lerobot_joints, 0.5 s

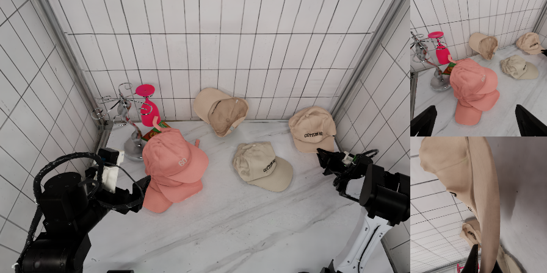R joints -28 127 58 51 -46 87, 503 -427 73, 91 34 -23, -27 8 -96, 8. L joints 0 41 71 -53 20 8, 215 246 384, 86 -35 -38, -38 -93 0, 91. Camera -96 61 903, 64 0 -77, -1 -100 0
{"right_j1.pos": -27.8, "right_j2.pos": 126.7, "right_j3.pos": 58.5, "right_j4.pos": 50.7, "right_j5.pos": -46.3, "right_j6.pos": 87.2, "right_grip.pos": 9, "left_j1.pos": -0.1, "left_j2.pos": 40.7, "left_j3.pos": 70.9, "left_j4.pos": -53.5, "left_j5.pos": 19.9, "left_j6.pos": 8.0, "left_grip.pos": 99}

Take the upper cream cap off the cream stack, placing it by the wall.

{"right_j1.pos": -27.7, "right_j2.pos": 133.6, "right_j3.pos": 59.4, "right_j4.pos": 59.7, "right_j5.pos": -48.4, "right_j6.pos": 86.4, "right_grip.pos": 0, "left_j1.pos": -0.1, "left_j2.pos": 40.7, "left_j3.pos": 70.9, "left_j4.pos": -53.5, "left_j5.pos": 19.9, "left_j6.pos": 8.0, "left_grip.pos": 98}
